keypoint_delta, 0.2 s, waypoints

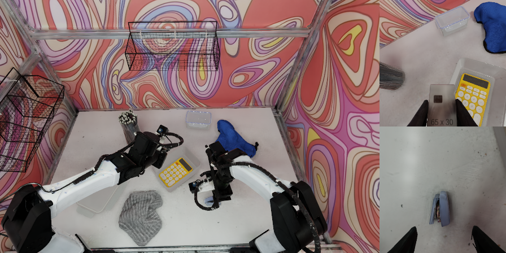R 86 822 338, -20 98 -5, -23 0 97, 65. L -124 723 477, 25 64 72, 87 18 -46, 31. Camera 905, -1 77 63, 100 1 0

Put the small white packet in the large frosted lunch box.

R501507499498500502502502494 L545507533505535436554549431
